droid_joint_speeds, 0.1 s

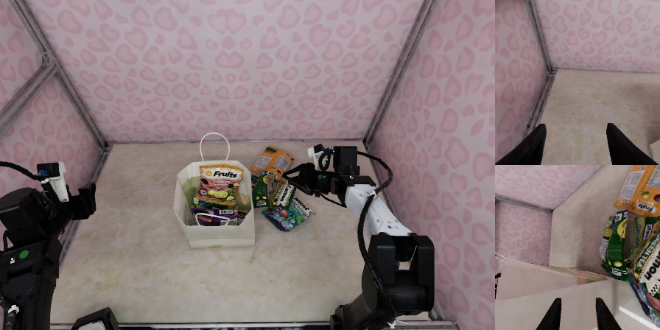R joints -2 90 65 -21 -51 31, 398 -186 203, 46 76 -46, 7 -54 -84, 34. L joints 21 47 50 -24 15 6, 299 372 302, 93 8 -35, 9 -100 0, 64. Camera -116 -66 880, 64 1 -77, -1 -100 -1

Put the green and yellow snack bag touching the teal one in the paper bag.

[-0.12, 0.04, -0.37, 0.41, 0.06, 0.33, 0.63, 0.00, 0.00, 0.00, 0.00, 0.00, 0.00, 0.31]
